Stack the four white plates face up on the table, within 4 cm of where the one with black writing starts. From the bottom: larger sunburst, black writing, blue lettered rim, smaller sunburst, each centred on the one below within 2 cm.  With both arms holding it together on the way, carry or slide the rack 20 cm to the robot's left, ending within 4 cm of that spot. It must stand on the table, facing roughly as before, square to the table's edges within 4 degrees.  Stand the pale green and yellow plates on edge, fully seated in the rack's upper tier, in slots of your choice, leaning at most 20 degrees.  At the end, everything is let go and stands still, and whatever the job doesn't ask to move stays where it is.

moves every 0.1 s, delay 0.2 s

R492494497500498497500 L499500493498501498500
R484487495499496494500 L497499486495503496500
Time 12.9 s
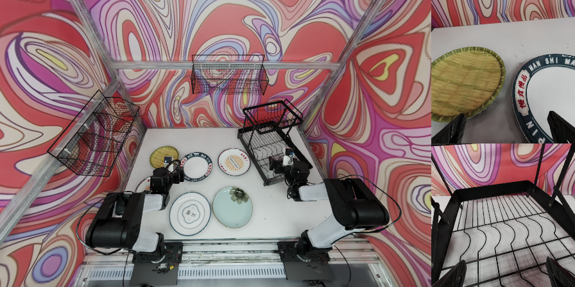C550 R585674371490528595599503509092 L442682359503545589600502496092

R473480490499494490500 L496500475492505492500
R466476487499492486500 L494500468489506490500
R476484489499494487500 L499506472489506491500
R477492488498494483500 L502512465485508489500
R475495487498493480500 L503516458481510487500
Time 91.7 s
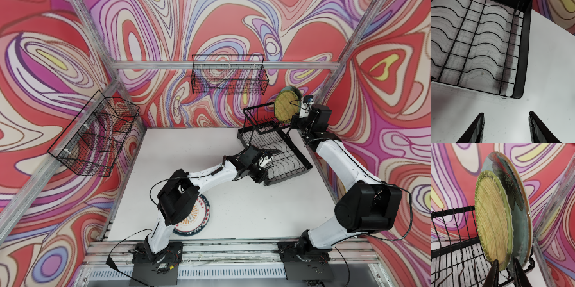C550 R601621397515532594599488488019 L560667340567572520548479415050

R497501472494498500500 L523505497510509508500
R503519472486496499531 L528508498511509507500
R509529476481494499531 L530512495511510506500
R515542483477492498517 L524518495510508506500
R517550486474491498500 L519520497508506505500
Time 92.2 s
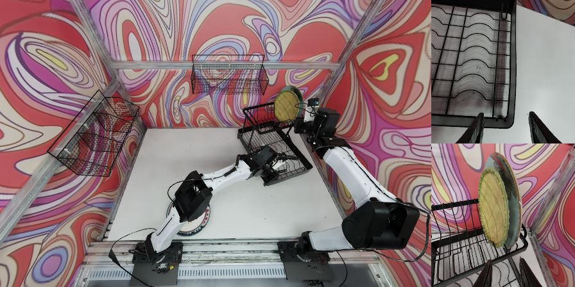C550 R600619387513536592599489490041 L572669339564574519538490408050

R510539491479491498500 L512515500507504503500
R508539493479490498500 L511513503506502501500
R508540492478489498500 L512512504505501500500
R508533493482490498500 L513509504505501499500
R508537491481490498500 L514510504505501498500
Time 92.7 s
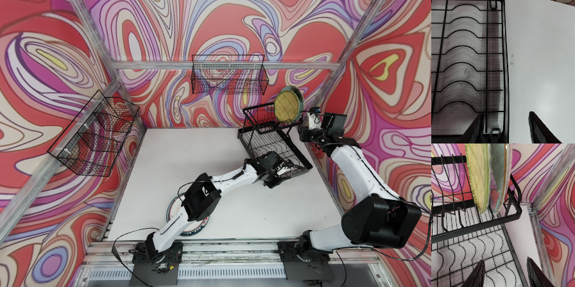C550 R608634382508558581599488499050 L576677337561577517532496405050

R507540489479489498500 L514508504505501498500
R506535491482490498500 L514504504506501497500
R509538491480490499500 L514506503505501498500
R510541489479489499500 L512508502505500499500
R508534492482490500500 L511508501504500499500
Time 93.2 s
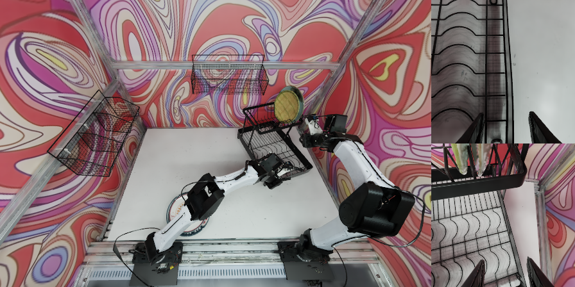C550 R613647378503574567599488509050 L578682338561577518532497405050

R512536490480489501500 L508507500503500500500
R516536489479488502500 L506506500
R516531491482489502500 L505506500
R515537489482489503500 L505506500
R511541488483488504500 L505506500
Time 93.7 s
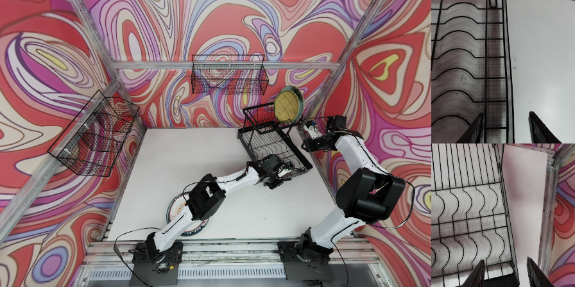C550 R621659376499587550598491518050 L580682339562576519532498405050

R509536492485489505500 L504505499
R505537493488491504500 L502504499
R499534495492492504500 L501503499
R495526496495493503500 L500502500
R494528498496494503500 L500502499
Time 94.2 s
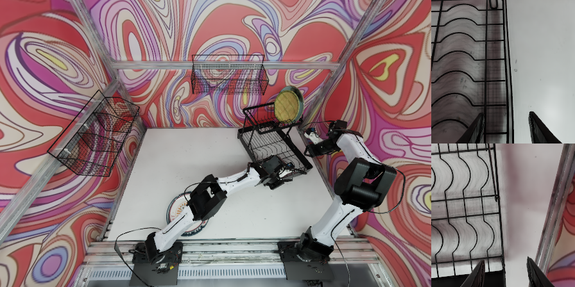C550 R628671373494593535597497525050 L581683339562576521532500405050

R494530499495495503500 L499502499
R494530500495496503500 L499502499
R494528499496496503500 L499502499
R493525499496496503500 L499502499
R493523499496496503500 L499501499
